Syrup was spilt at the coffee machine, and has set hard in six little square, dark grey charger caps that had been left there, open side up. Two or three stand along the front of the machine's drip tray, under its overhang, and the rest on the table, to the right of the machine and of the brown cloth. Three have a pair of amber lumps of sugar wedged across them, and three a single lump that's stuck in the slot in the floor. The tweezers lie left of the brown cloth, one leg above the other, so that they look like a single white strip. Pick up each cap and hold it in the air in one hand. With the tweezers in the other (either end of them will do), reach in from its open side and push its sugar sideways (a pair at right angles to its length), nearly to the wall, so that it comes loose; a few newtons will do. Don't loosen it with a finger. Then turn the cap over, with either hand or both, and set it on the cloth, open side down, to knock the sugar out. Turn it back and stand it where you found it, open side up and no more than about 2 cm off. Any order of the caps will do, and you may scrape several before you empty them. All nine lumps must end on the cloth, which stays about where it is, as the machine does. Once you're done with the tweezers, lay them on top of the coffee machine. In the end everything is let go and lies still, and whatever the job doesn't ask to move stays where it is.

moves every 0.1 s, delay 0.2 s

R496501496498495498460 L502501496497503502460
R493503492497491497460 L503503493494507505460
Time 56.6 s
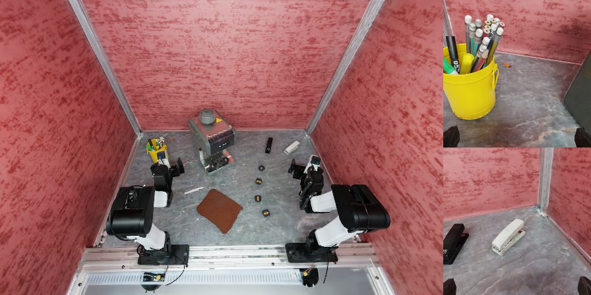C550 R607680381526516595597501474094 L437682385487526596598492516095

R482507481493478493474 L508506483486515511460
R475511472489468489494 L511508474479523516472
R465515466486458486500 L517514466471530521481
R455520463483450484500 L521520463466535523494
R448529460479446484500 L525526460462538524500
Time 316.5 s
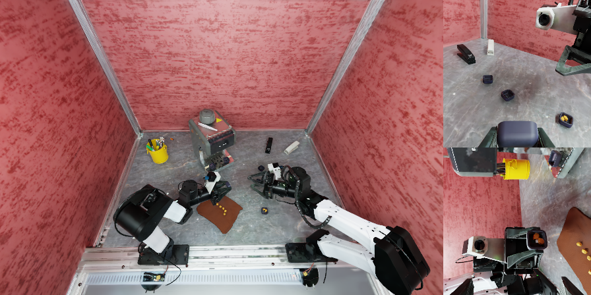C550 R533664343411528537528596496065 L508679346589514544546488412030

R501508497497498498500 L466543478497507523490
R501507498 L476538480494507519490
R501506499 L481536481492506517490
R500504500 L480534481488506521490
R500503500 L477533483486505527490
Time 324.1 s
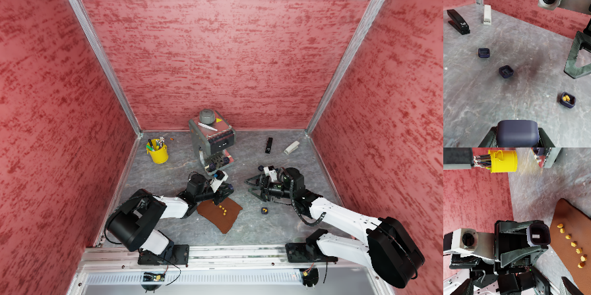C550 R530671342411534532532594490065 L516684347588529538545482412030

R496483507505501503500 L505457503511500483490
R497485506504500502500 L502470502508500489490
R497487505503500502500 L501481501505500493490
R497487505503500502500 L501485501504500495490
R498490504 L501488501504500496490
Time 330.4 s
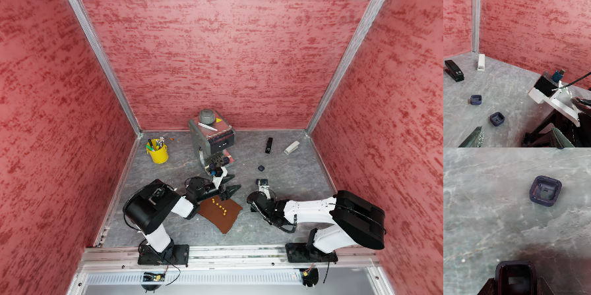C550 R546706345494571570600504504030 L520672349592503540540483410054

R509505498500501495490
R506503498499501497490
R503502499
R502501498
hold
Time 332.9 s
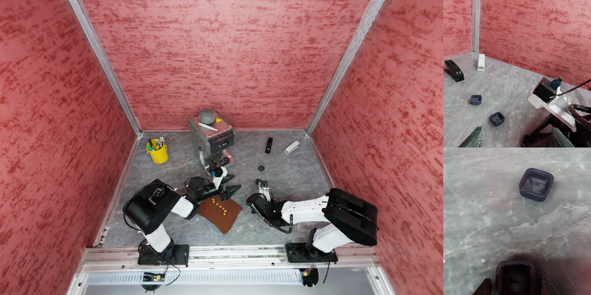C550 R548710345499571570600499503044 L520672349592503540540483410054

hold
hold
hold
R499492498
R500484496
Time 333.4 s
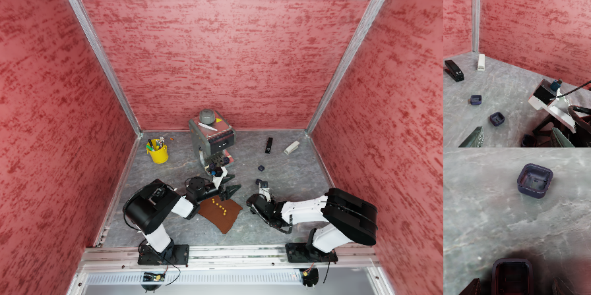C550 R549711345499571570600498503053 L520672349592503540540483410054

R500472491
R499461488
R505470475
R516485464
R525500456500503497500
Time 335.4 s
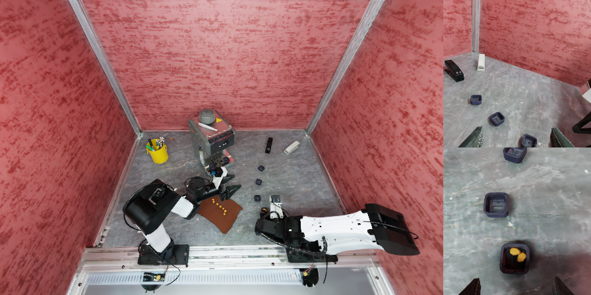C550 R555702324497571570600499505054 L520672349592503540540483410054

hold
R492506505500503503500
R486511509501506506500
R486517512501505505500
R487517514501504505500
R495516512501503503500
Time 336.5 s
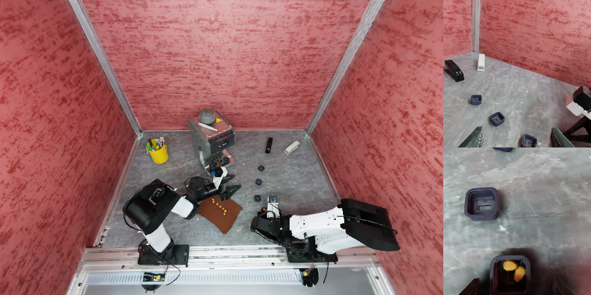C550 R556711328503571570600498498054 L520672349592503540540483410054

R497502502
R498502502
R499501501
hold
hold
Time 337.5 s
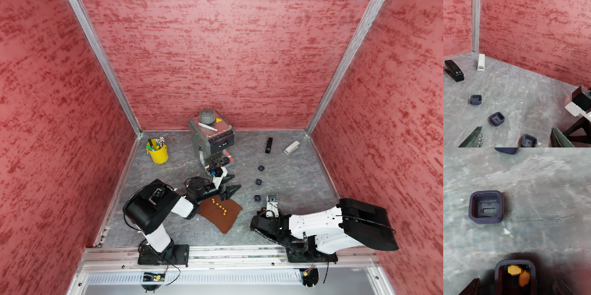C550 R555711329502571571600499499054 L520672349592503540540483410054

R499501499499500500492
R499501499499500500492
R499501499499500500492
R499491499
R498482500
R494467505498499507490
R489455511498499514490
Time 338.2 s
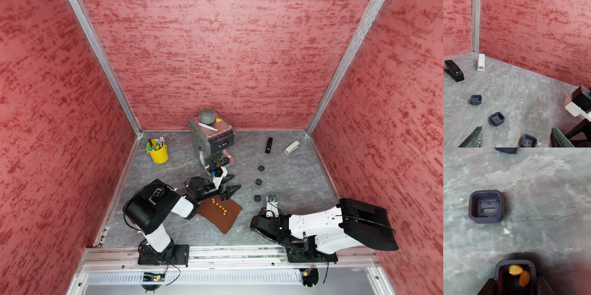C550 R555710328502571570600498499030 L520672349592503540540483410054

R482453520495497526490
R474457526492494534490
R466461530490490541490
R452457532491487548490
R442449534493484554490
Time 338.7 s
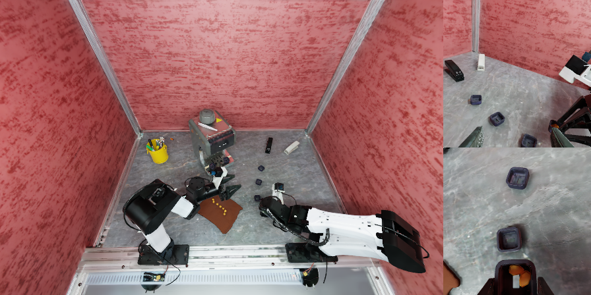C550 R553696336486574566596525493030 L520672349592503540540483410054

R437441535496484559490
R438438534497484559490
R440434532498486558490
R444435524500486551490
R448435516502486545490
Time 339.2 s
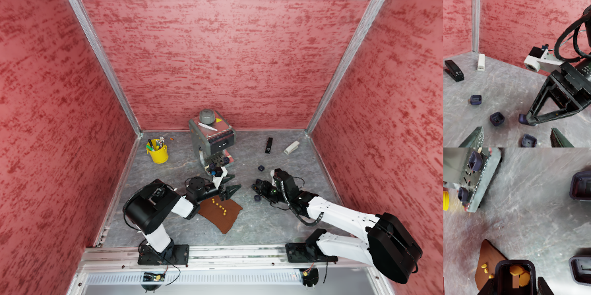C550 R542689349447566553572569487030 L520672349592503540540483410054

R457444504505487532490
R466453497506489522490
R477461497507492514490
R484469499507495510490
R489475501506497508490
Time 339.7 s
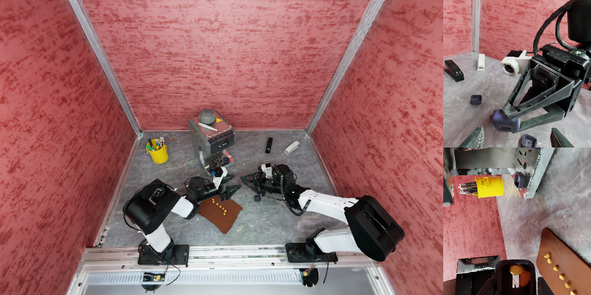C550 R528678353418540541537592485030 L520672349592503540540483410054

R491478501506497506490
R491480501506497505490
R492481501505497505490
R493482501505498504490
R495487501504499503490
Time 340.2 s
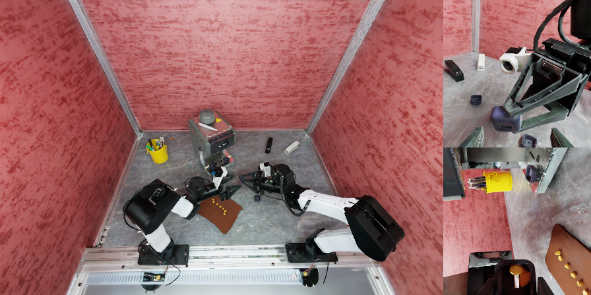C550 R526675353415535540533594488030 L520672349592503540540483410054

R497493500502499502490
R499497500
R501498501
hold
hold
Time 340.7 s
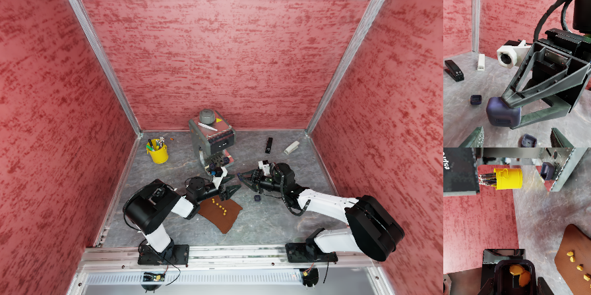C550 R524671353413531540530595492030 L520672349592503540540483410054

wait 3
R497501496500499499490
R495501493500498499490
R492501490500497500490
R491502488500496499490
R492502489500496499490
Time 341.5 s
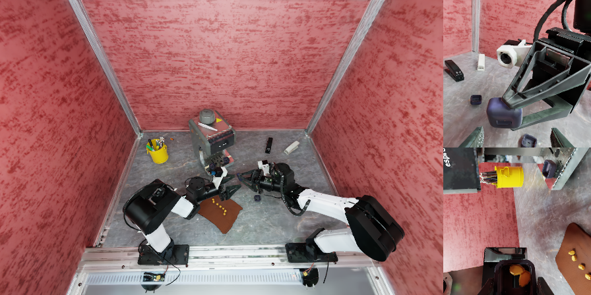C550 R523671352413530538530595492030 L520672349592503540540483410054

R494502491500497499490
R497502494
R498501496
R500502497 L501500500500500500490
R500501498 L501500500500500500490
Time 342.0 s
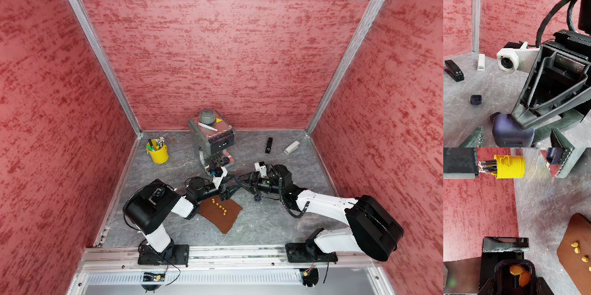C550 R520671349411530534530595494030 L520672349592503540540483410054

R500502498 L500500501500500500494
R500501498
R501501499
R501502499
R501502500 L501500500500500500477
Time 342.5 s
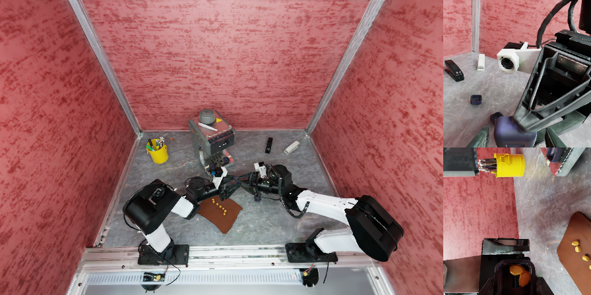C550 R520670348411530534530595494030 L520672349592503540540483410044

R501502500 L501500500500500500477
R501502500 L500499500500500500487
R501502500 L500499501500500500492
R501502500 L500499501500500500492
R501502500 L501499500500500500492
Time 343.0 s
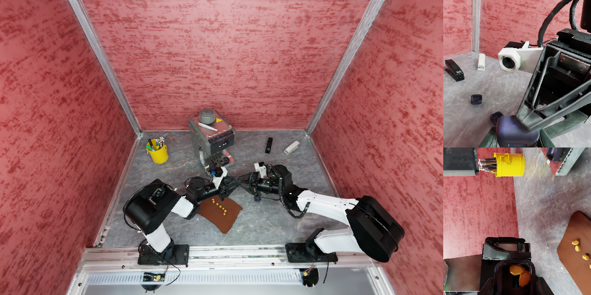C550 R520670348411530534530595494030 L520672349592503540540483410030

R501502500500500500537
R501502500500500500537
R506500497500500500524
R512498495 L500497501
R526495489 L500497501
R538493487 L500496501
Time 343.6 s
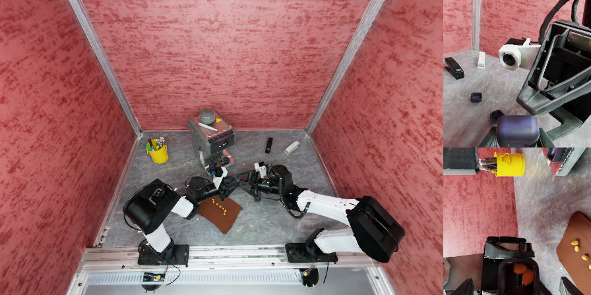C550 R520670348411530534530595495065 L520673349592504540540482410030

R541496486497499500500 L494502496502502502490
R537501486496497499500 L487508492503504504490
R526508486494496498500 L470523480506511511490
R517512487493495498500 L455537469508516517490
R507512488494495499500 L448546460507520523490
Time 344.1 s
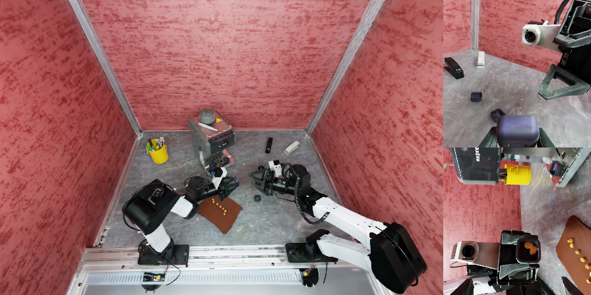C550 R534663347412527539528596498065 L520673349592505539539483410030

R503511491495496500500 L451550454506522525490
R501509493496497500500 L460548454502520524490
R501506495496498500500 L467551455497517523490
R501505497497499500500 L475547458492513520490
R501504497497499501500 L480539464492510517490
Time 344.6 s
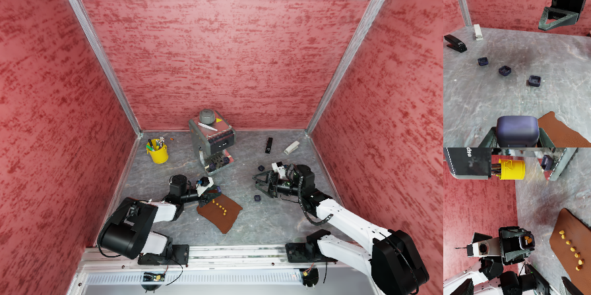C550 R538665345411529535530595496065 L500683342592523530531502405030

R501503498 L479534469492507522490
R500502499 L476533472492505528490
L479528478491503536490
L482527480489502541490
L487524482487501545490
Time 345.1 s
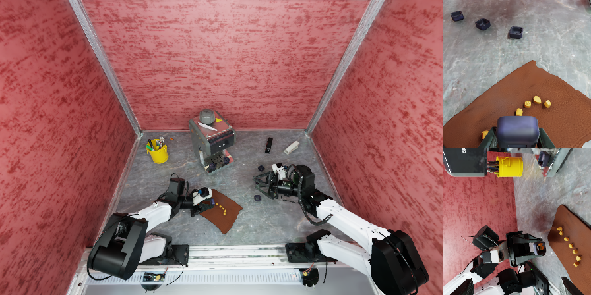C550 R538666344411530534530595495065 L492696333583551520521504402030

L485523486487499548490
L481523489487496551490
L477523492487494554490
L473521494488493556490
L471518496489493557490
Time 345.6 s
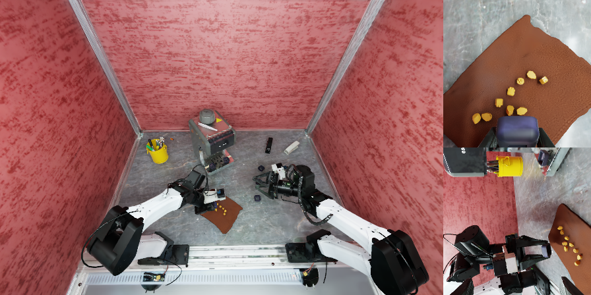C550 R538666344411530533530595494065 L493699331548587510513504401030

L469514495491494552490
L468510493492494547490
L467506490494495537490
L471502490495496529490
L474500489496497520490
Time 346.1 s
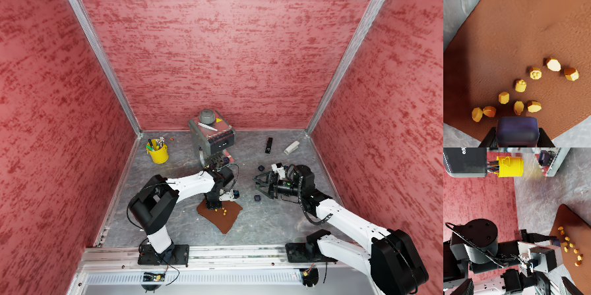C550 R538666344411530534529595494065 L493705333495600501515502401030

L479499490496498514490
L483499490496499510490
L486500490496499508490
L488500491496499507490
L488501491496499507490
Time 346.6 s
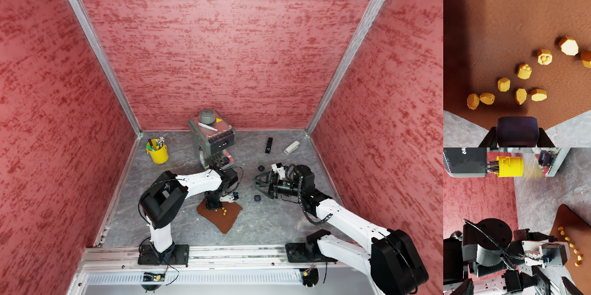C550 R538666344411530534529595494065 L489705333480598499517503402030

L490500492497500506490
L493500495498500504490
L496499497
L498500499
hold
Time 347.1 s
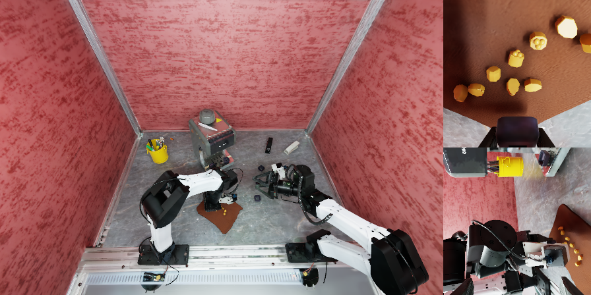C550 R538666344411530534529595494065 L487705331475597496518501402030

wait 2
L500505500
L500509500
L500512500
L500515500
L500515500
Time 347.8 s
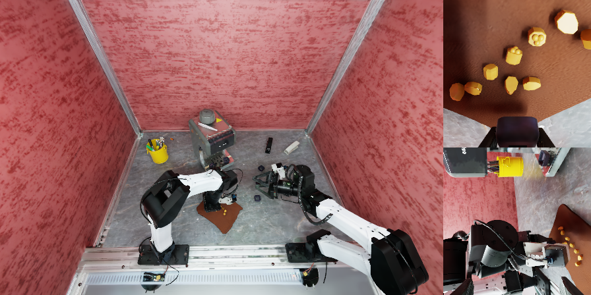C550 R538666344411530534529595494065 L486705331474596495518500402030

L500513500
L501509501
L501506501
L501505500500500499514
L500505500500500499509
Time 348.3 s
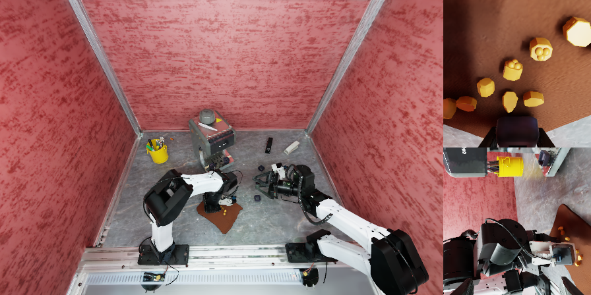C550 R538666344411530534529595494065 L486709330473596495518500402030

L500505500500500499506
L500504500
L500502500
hold
hold
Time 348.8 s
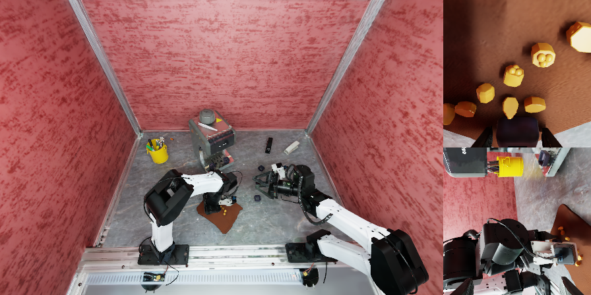C550 R538666344411530534529595494065 L486710331474596496518500402039

hold
hold
L500500499500500500482
L500500499500500500482
L500500499500500500490
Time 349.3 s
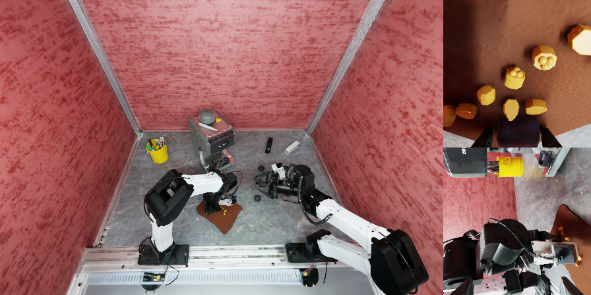C550 R538666344411530534530595494065 L486710331474597496518501402035

L500500500500500500492
L500500500500500500492
L500500500500500500492
L500491500
L500483500
L502472501501500496490
L505461503502500490490
L512458506504500477490
L517460508505500466490
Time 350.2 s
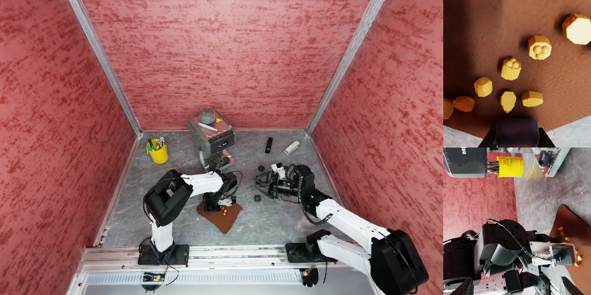C550 R538666344411530534530595494065 L486709330473596495518500402030

L521466509506501457490
L526470509507502452490
L535469512509503447490
L543465516511503444490
L549461519512501442490
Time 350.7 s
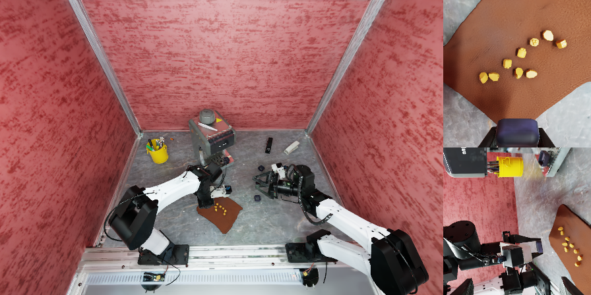C550 R538666344411530534530595494065 L488696332515599503523500403030

L553457522513499441490
L557452525514496440490
L558446528515493440490
R494501501 L560439531515490440490
R488501502 L559433534515488440490
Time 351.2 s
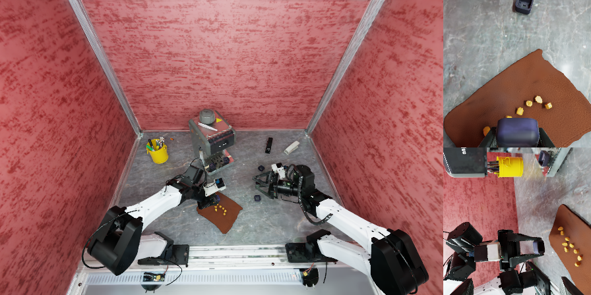C550 R538666344411530534530595494065 L499692336567572515529493405030

R478501504 L555433534514487444490
R471499506 L551434529513487446490
R475495508502502501500 L542436524513488453490
R482491510503504502500 L533437521513489458490
R492489510503504503500 L522440517513491466490
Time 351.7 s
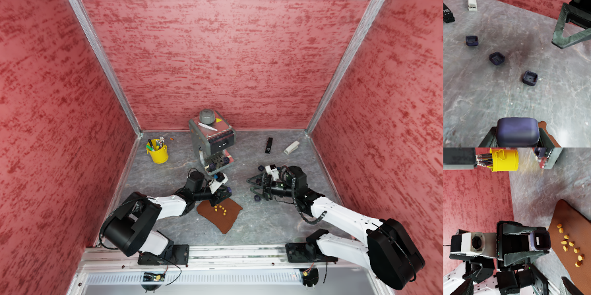C550 R531670343411533530532594493065 L513687344588537529537484409030

R497490509502504503500 L511445513513493474490
R499492506501503502500 L504450510512495481490
R499493505 L502462506510497487490
R498493503 L501473503507498491490
R498493503 L501478502506499493490
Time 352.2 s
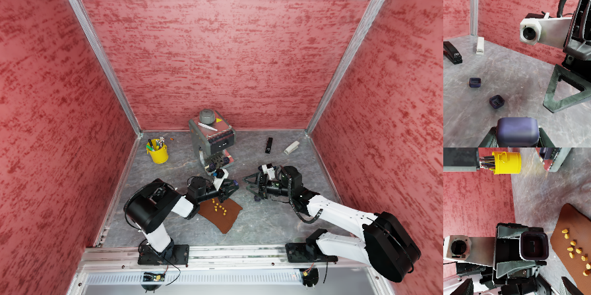C550 R528669344411532533532595493065 L520678348592511538540480411030

R498494502 L501482501506499495490
R499496501 L501486501505500496490
L501490500504500498490
L500494500
L500497500
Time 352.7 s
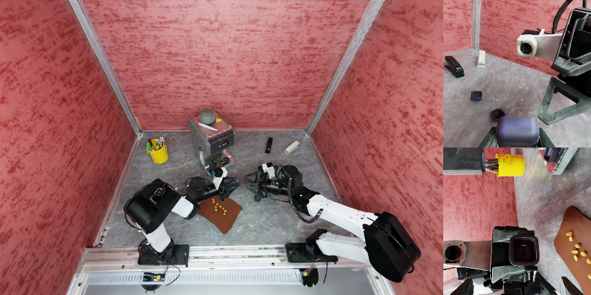C550 R528667345411531534530595493065 L520673349592504540540482410030

L500498500
hold
hold
hold
hold
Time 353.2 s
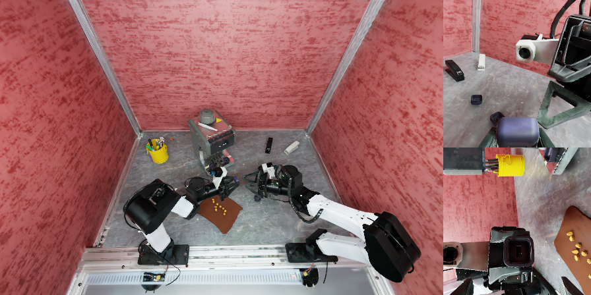C550 R528667345411531534530595493065 L520672349592503540540483410030

hold
R494502502
R487503505
R482506507
R482507510
R486505510
R488503510
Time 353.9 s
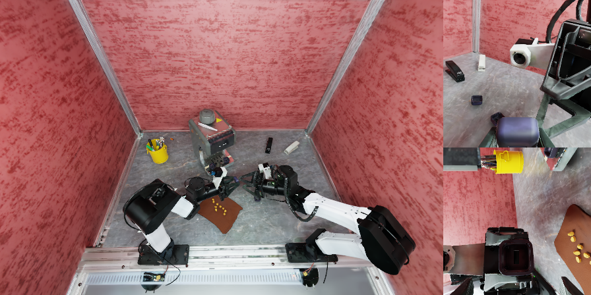C550 R523669345411532532531595493065 L520672349592503540540483410030

R493500508502501501495
R496499505501501501495
R499498504
R500499503
R500500502
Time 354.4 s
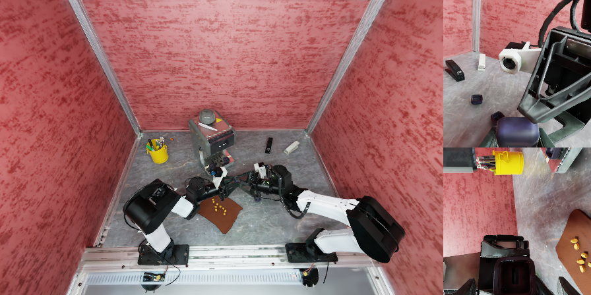C550 R520671347411531533531595494061 L520672349592503540540483410030

hold
R500501501500501500485
R500501501500501500485
R500501501500500500492
hold
